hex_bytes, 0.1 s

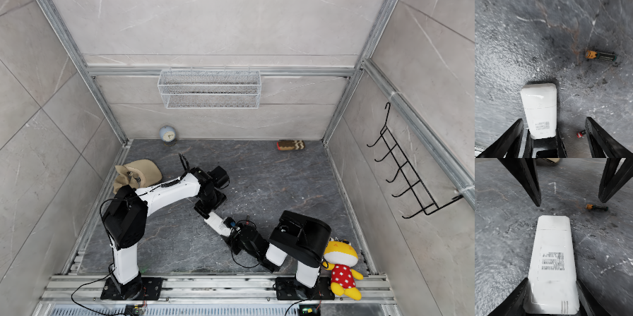R -35 877 329, -67 49 56, 64 -1 77, 53. L -96 822 404, 7 100 5, 64 -8 76, 73. Camera 893, 1 77 64, 100 -1 0

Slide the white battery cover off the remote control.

80F7FA7FF8038108059307FF80780780080080040E
